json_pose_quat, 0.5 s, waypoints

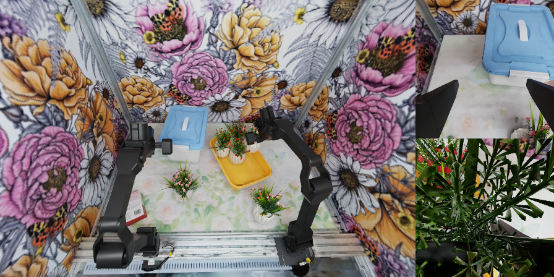R 465 -220 183, 50 -4 -86, 18 -97 15, 10. L 350 302 276, 75 0 -66, 0 -100 0, 86. Camera -141 89 882, 65 -3 -76, -2 -100 2
{"right": {"position": [0.465, -0.220, 0.183], "rotation": [0.048, 0.959, 0.107, 0.258], "gripper": 0.010}, "left": {"position": [0.350, 0.302, 0.276], "rotation": [0.002, -0.911, -0.001, -0.413], "gripper": 0.086}}

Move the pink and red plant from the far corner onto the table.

{"right": {"position": [0.321, -0.075, 0.181], "rotation": [0.006, 0.926, 0.310, 0.217], "gripper": 0.000}, "left": {"position": [0.350, 0.302, 0.277], "rotation": [0.001, -0.910, -0.001, -0.414]}}
